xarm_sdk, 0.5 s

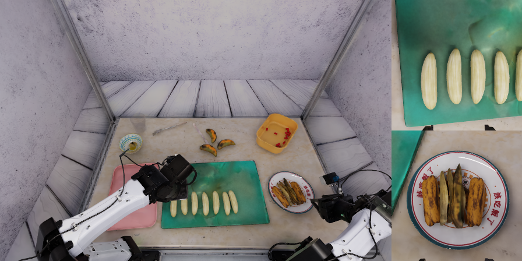R 168 -375 169, 64 17 -75, 27 -96 1, 40. L 198 135 178, 35 -14 -93, 3 -99 15, 35. Camera -133 63 888, 66 1 -75, 0 -100 -1
right.set_servo_cartesian([167.7, -375.3, 168.6, 179.4, -41.8, 16.1])
right.set_gripper_position(393)
left.set_servo_cartesian([197.6, 134.8, 177.8, 170.5, -20.2, 4.8])
left.set_gripper_position(344)

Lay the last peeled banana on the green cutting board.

right.set_gripper_position(389)
left.set_servo_cartesian([176.4, 110.1, 268.5, 161.0, -20.0, 9.4])
left.set_gripper_position(356)
